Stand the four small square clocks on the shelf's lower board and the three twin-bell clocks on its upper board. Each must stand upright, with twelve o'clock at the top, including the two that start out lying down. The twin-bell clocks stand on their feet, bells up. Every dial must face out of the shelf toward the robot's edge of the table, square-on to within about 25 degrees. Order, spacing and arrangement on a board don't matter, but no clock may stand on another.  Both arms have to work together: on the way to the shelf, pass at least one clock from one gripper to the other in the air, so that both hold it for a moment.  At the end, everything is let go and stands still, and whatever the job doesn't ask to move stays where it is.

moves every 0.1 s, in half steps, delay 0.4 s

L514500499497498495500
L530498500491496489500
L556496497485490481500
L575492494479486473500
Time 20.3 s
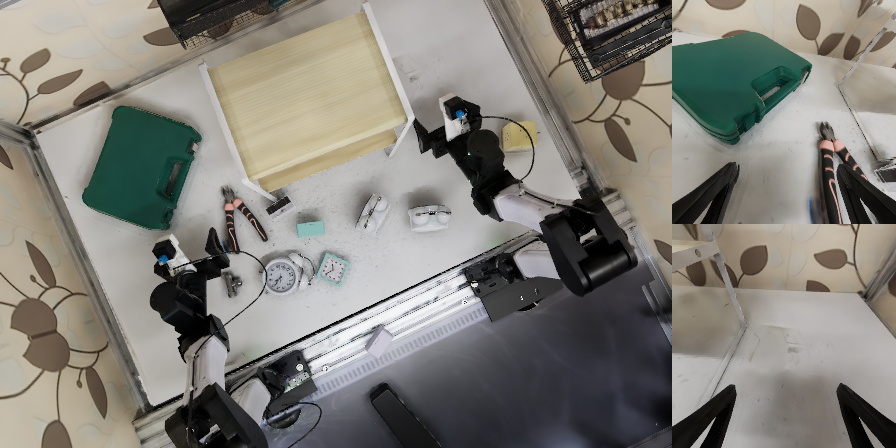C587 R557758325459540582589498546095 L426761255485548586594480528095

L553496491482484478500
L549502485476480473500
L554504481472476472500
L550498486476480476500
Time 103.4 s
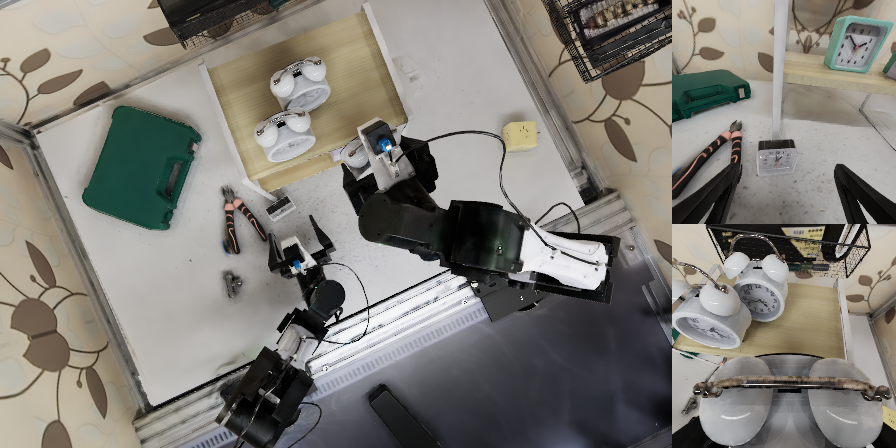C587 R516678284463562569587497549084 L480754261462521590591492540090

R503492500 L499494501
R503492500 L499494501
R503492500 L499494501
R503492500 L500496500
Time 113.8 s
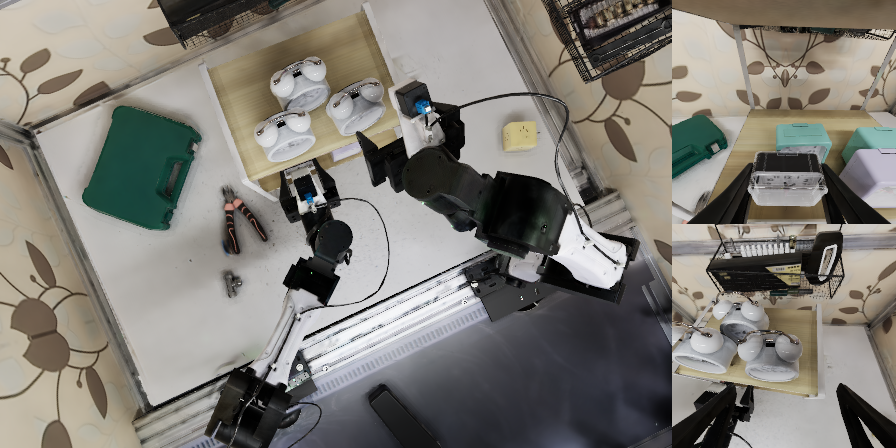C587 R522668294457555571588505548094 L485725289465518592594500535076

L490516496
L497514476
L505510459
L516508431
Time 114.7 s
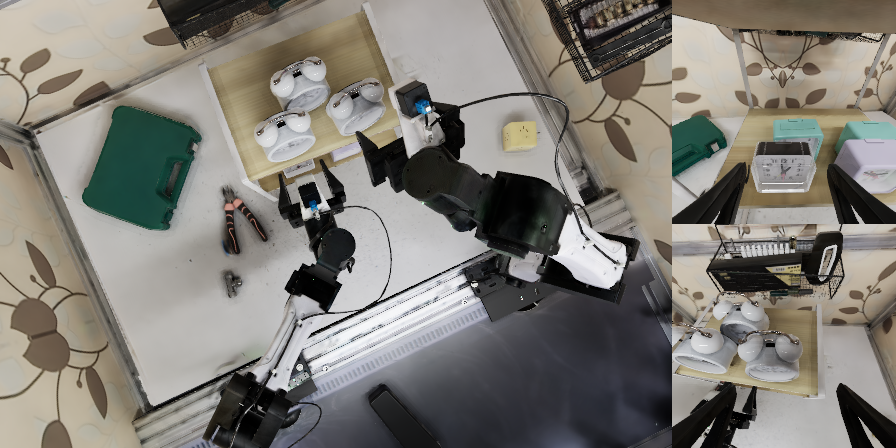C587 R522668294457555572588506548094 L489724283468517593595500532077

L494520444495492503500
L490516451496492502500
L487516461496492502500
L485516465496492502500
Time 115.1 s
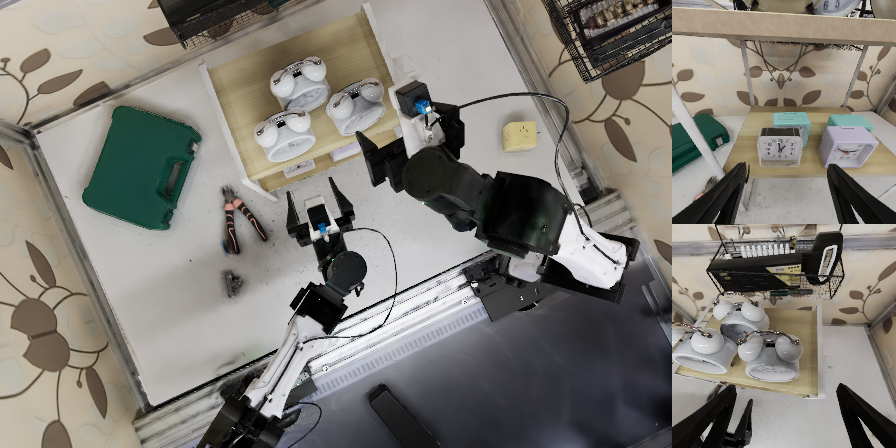C587 R522668294457555572588506548094 L492722276468517593595499533077

L486516468495492503500
L487518464495494503500
L487516464495494503500
L487516464497494503500
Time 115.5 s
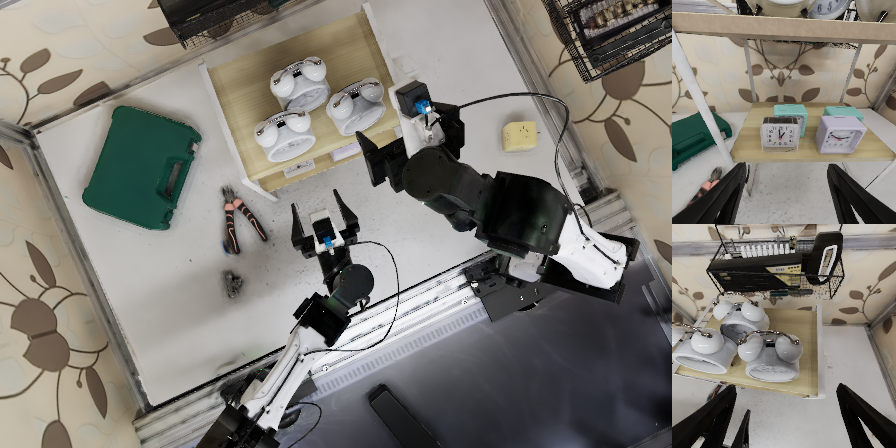C587 R522668294457555572588506548094 L493722271467516593594499533077

L486516471497494503500
L483518477496494504500
L483514482496494502500
L483512482496494502500
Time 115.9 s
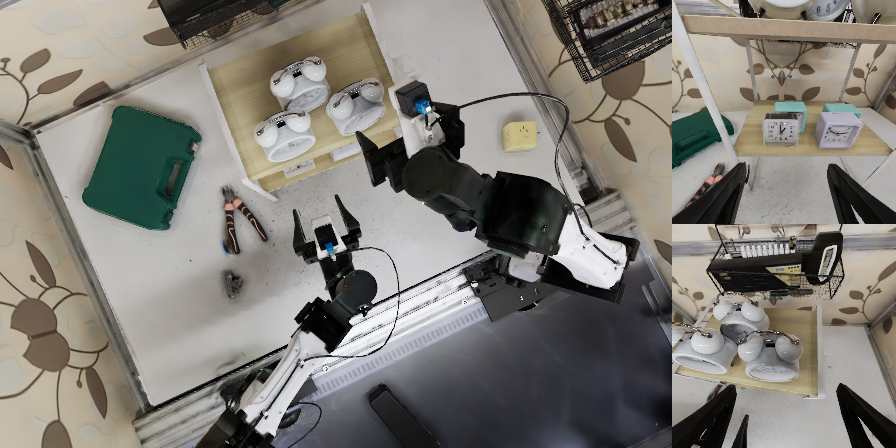C587 R522668294457555572588506548094 L494722269467517593594499533077

L483512482496494502500
L485510484499494501500
L485508484
L486508485
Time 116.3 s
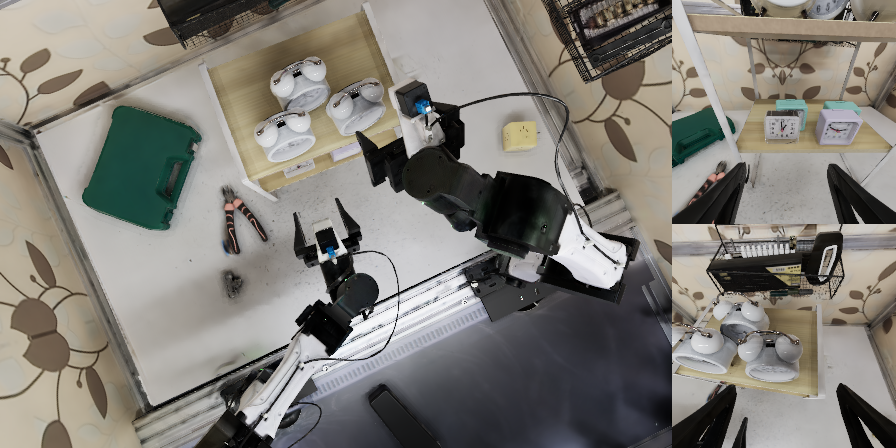C587 R522668294457555572588506548094 L494723268467517593594500534077

L486508485
L486510485
L486508485
L486508485
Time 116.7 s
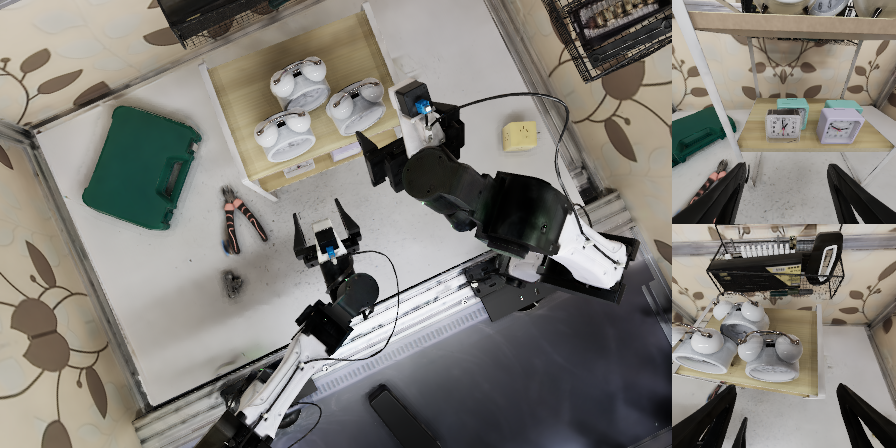C587 R522668294457555572588506548094 L494723268466517592594500534077

L486508485
L486508485
L486510485
L488508486
L491506492
L494504495
L494504495
L494504495
L494504495
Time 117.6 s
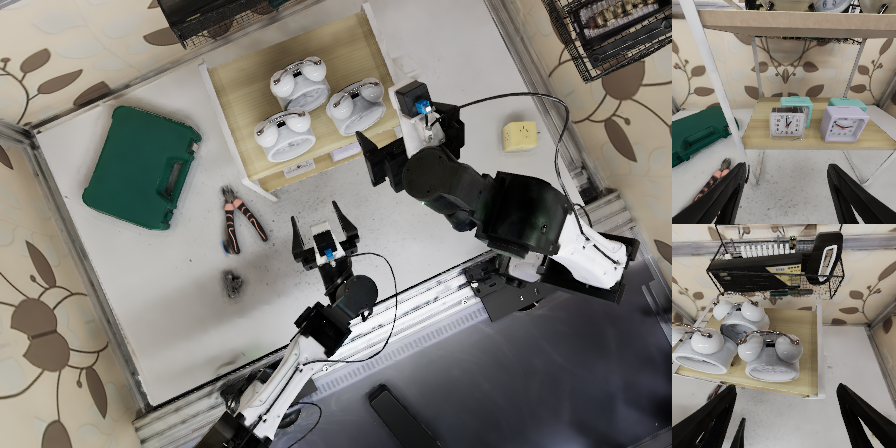C587 R522668294457555572588506548094 L493724266465517592593501536077

L494504495
L494504495
L496504496
L497504497
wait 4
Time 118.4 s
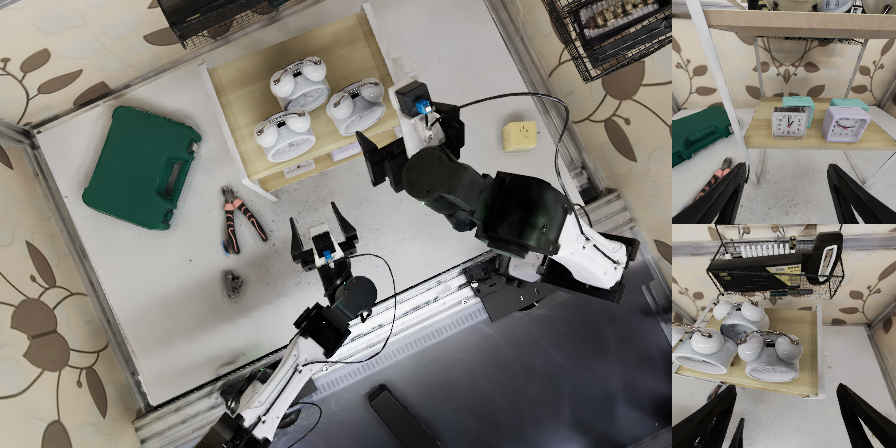C587 R522668294457555572588506548094 L492724266464517592593500536077

hold
hold
hold
hold
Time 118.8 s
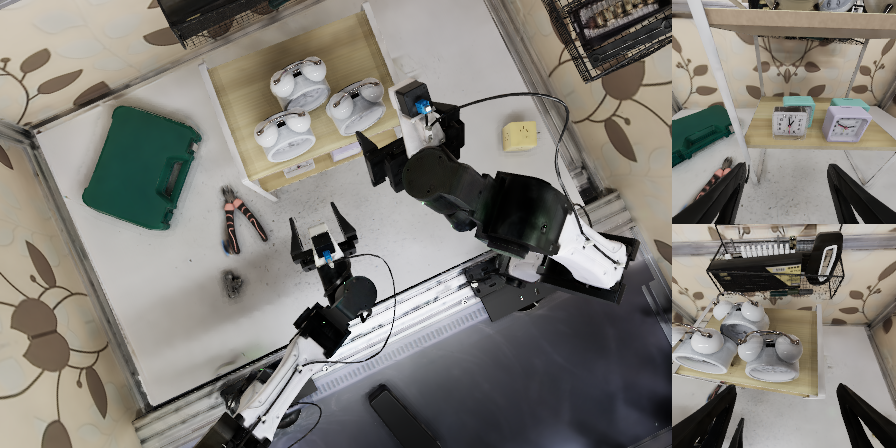C587 R522668294457555572588506548094 L492724266464517592593500536077

hold
hold
hold
hold
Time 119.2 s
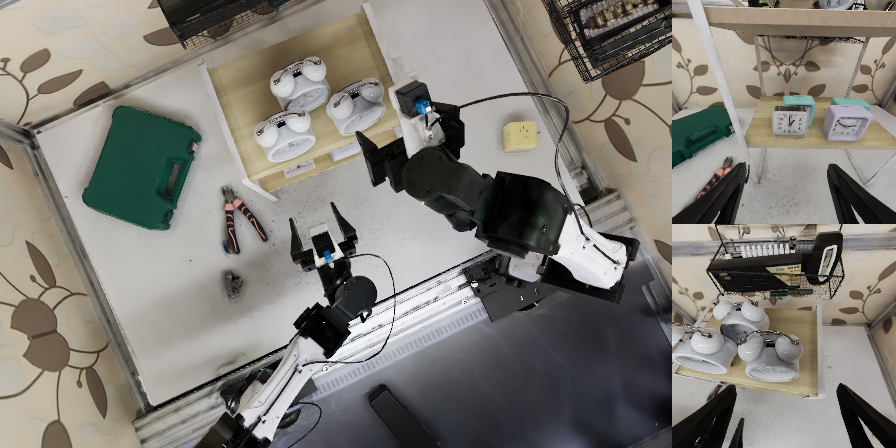C587 R522668294457555572588506548094 L492724266464517592593501536077

done
